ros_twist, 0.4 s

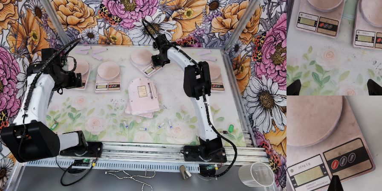R 533 -69 59, 38 21 -90, 36 -93 -6, 0. L 266 362 194, 40 8 -91, 21 -98 0, 93. Camera -167 -12 842, 51 2 -86, 4 -100 0

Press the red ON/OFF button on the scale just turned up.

right_twist: {linear: {x: -0.001, y: -0.001, z: -0.001}, angular: {x: 0.03, y: 0.01, z: 0.00}}
right_gripper: {position: 0.000}
left_twist: {linear: {x: 0.000, y: 0.000, z: 0.000}, angular: {x: 0.00, y: 0.00, z: 0.00}}
left_gripper: {position: 0.093}
